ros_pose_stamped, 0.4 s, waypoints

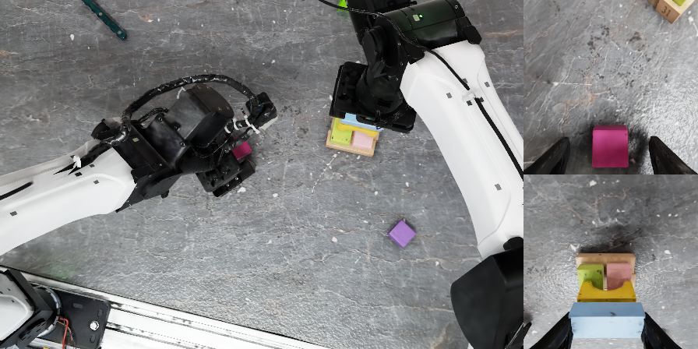R 380 -94 83, 0 0 -100, 0 -100 0, 60. L 304 81 19, 35 -36 -87, -72 -69 0, 71. Camera 141 0 755, 17 4 -98, 23 -97 0
right_pose: {position: {x: 0.3796, y: -0.0939, z: 0.0830}, orientation: {x: 1.000, y: 0.000, z: 0.000, w: 0.002}}
right_gripper: {position: 0.0600}
left_pose: {position: {x: 0.3038, y: 0.0812, z: 0.0186}, orientation: {x: 0.888, y: -0.379, z: 0.239, w: 0.101}}
left_gripper: {position: 0.0706}

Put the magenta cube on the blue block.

right_pose: {position: {x: 0.3789, y: -0.0938, z: 0.0816}, orientation: {x: 1.000, y: 0.003, z: -0.003, w: 0.001}}
right_gripper: {position: 0.0195}
left_pose: {position: {x: 0.3037, y: 0.0812, z: 0.0189}, orientation: {x: 0.888, y: -0.379, z: 0.239, w: 0.102}}
left_gripper: {position: 0.0307}
